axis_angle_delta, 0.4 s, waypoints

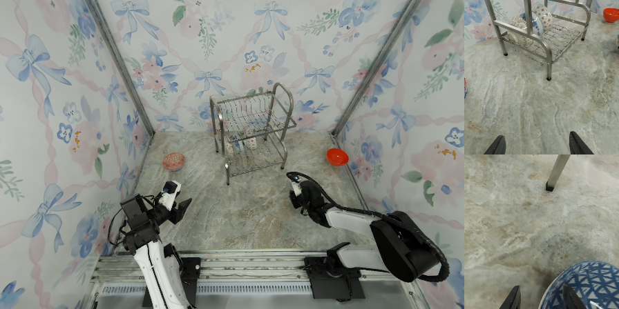R 311 -219 57, 75 5 -66, 31 -91 28, 38. L 203 265 211, 76 -50 -41, -55 -83 0, 55. Camera -125 87 877, 63 -1 -78, -1 -100 1

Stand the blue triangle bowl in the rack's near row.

right position: -0.8 -0.3 -1.1; rotation: -0.37 0.91 0.18 2.0; gripper: 0.0
left position: 0.0 0.0 0.0; rotation: -0.20 -0.19 0.96 0.3; gripper: 5.6
